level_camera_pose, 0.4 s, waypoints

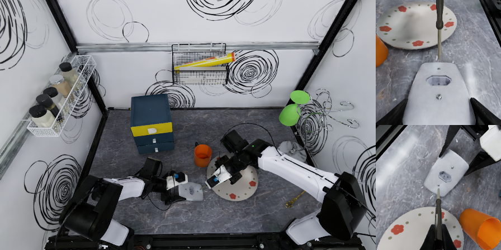R 120 736 339, -47 88 -3, -57 -28 77, 9. L -19 831 328, 82 57 6, 9 -2 -100, 81. Camera 886, 1 77 64, 100 -1 0
R530684335453588497443472577009 L495708332582557506509498400081

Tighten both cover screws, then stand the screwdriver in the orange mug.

R529686334452588497446474580000 L495708332582557506509498400074
